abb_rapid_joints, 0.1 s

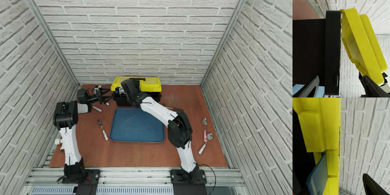R joints 44 117 106 -19 41 -71, 486 9 264, 92 -2 -39, 39 2 92, 69. L joints 8 134 76 55 74 -88, 521 213 133, 40 -92 0, 2 1 100, 71. Camera -121 -58 895, 62 -1 -78, 0 -100 1
T_ROB_R: MoveAbsJ [44.4,117.3,106.0,-18.8,41.1,-71.0], vmax, fine, tool0;
T_ROB_R: g_MoveTo 69.1;
T_ROB_L: MoveAbsJ [8.1,134.0,76.1,55.3,74.1,-88.2], vmax, fine, tool0;
T_ROB_L: g_MoveTo 71.0;

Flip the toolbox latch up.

T_ROB_R: MoveAbsJ [44.4,116.9,105.8,-18.3,41.4,-71.0], vmax, fine, tool0;
T_ROB_R: g_MoveTo 67.8;
T_ROB_L: MoveAbsJ [6.1,133.3,74.5,56.8,71.6,-88.8], vmax, fine, tool0;
T_ROB_L: g_MoveTo 72.4;
